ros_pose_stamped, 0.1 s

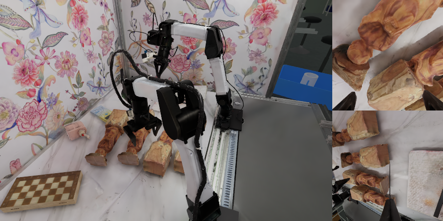R 367 -265 226, 10 48 -87, -5 -87 -49, 2. L 293 90 116, -5 3 -100, -56 -83 0, 94. Camera 11 595 675, 28 -75 -59, -94 -34 -1
right_pose: {position: {x: 0.3672, y: -0.2652, z: 0.2258}, orientation: {x: -0.967, y: 0.039, z: -0.041, w: 0.249}}
right_gripper: {position: 0.0016}
left_pose: {position: {x: 0.2932, y: 0.0897, z: 0.1164}, orientation: {x: -0.955, y: 0.294, z: 0.026, w: 0.009}}
left_gripper: {position: 0.0945}

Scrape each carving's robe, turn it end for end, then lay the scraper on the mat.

right_pose: {position: {x: 0.3636, y: -0.2196, z: 0.2294}, orientation: {x: -0.961, y: 0.007, z: -0.046, w: 0.274}}
right_gripper: {position: 0.0000}
left_pose: {position: {x: 0.3033, y: 0.1023, z: 0.1324}, orientation: {x: -0.978, y: 0.210, z: 0.009, w: 0.004}}
left_gripper: {position: 0.0951}
